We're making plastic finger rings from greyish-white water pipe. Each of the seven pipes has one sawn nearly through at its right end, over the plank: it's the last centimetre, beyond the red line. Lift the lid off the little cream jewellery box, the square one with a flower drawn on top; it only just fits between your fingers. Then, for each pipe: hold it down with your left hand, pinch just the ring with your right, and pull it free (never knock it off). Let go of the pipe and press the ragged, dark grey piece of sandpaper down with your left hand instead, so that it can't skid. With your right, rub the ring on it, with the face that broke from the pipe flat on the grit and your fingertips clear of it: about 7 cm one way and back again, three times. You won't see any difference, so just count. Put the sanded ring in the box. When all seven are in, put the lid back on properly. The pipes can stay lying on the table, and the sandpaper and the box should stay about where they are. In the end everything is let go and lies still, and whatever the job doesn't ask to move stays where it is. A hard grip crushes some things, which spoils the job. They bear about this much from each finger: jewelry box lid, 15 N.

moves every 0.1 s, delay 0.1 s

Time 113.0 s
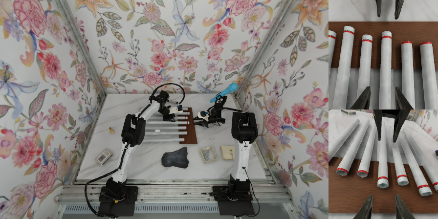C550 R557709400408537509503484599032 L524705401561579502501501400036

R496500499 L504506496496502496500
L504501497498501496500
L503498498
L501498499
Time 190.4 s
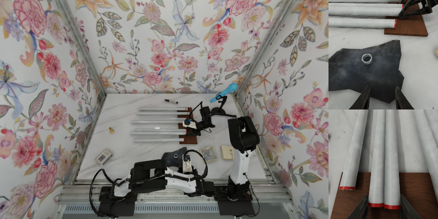C550 R542714381427568501500499600043 L532710324493557582600501508037

R501500505
R501500505
R501499505499501499490
R502499504
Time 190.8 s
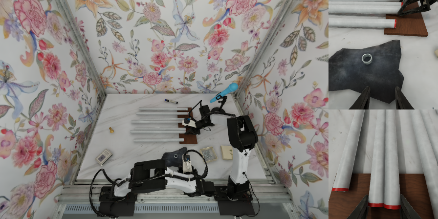C550 R541714383427568501501500600043 L532710324493557582600501508037

R502500502
R502500500
R502501499
R502501499
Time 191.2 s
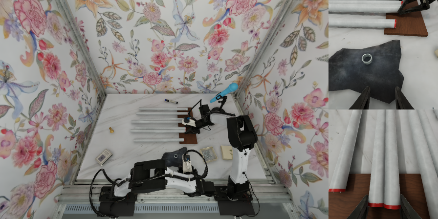C550 R541714384427569501501499600043 L532710324493557582600501508037

R502501499
R502500499
hold
hold
hold
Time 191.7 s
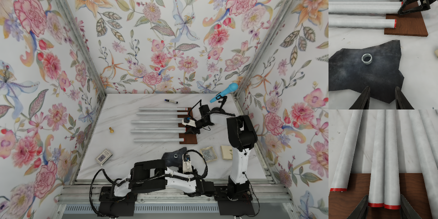C550 R541714384428569500501501600043 L532710324493557582600501508037

hold
R503500499
R506500497500498501490
R506500497
R505500497
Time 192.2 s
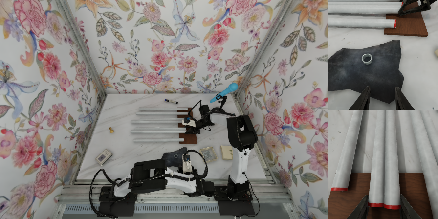C550 R542715383428569500501501600043 L532710324493557582600501508037

R502499499500499501517
R501499498500499501517
R501499499500499501513
R501500498
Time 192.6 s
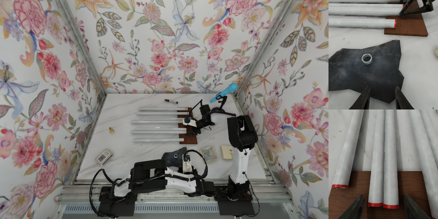C550 R542714383428569500500500600059 L532710324493557582600501508037

R501501498
R502501498
R508497498
R513493498
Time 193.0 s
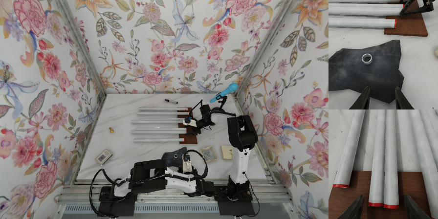C550 R542714383427568500499500600059 L532710324493557582600501508037

R519484499
R522475499
R520465499
R517458497
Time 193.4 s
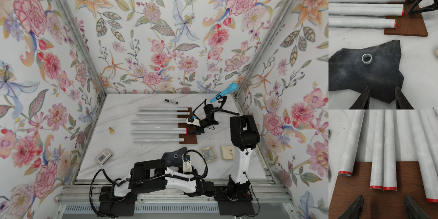C550 R549712384427569499501502600059 L532710324493557582600501508037

R506461488502499495500
R497467480501500490500
R490478470499501482500
R485489463498502476500
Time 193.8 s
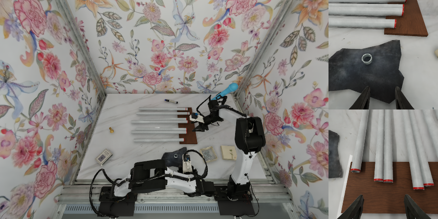C550 R551701383429571501501499600059 L532710324493557582600501508037

R484500458496504471476
R487504459496507469476
R491505463497509467488
R493505465498510467500
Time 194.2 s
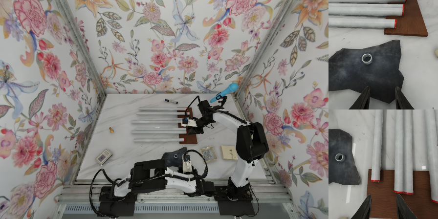C550 R542698370447585498498501600036 L532710324493557582600501508037

R494505466499511466500
R494503470501511467500
R493501475503511467500
R492504478503511468500
